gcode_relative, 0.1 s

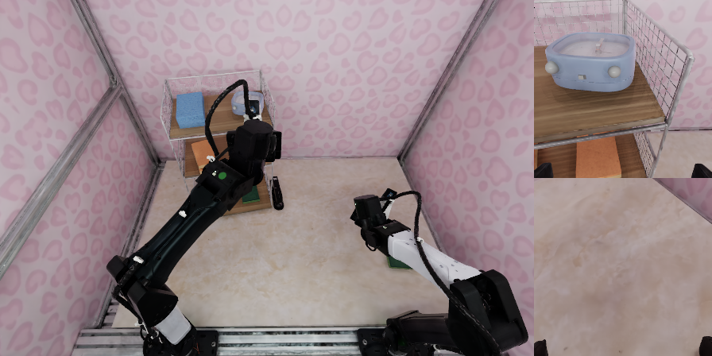R 350 -310 133, 65 -44 -62, -58 -82 -3, 92. L 419 85 440, 96 -4 -26, -4 -100 1, 85. Camera -113 57 894, 64 0 -77, -1 -100 -1

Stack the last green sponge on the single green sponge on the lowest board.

T1 G91 G1 X-3.8 Y-2.2 Z-0.9 A0.1 B-0.1 C-2.0 S93.2
T2 G91 G1 X-2.7 Y-6.9 Z-11.6 A0.0 B0.3 C1.0 S71.6
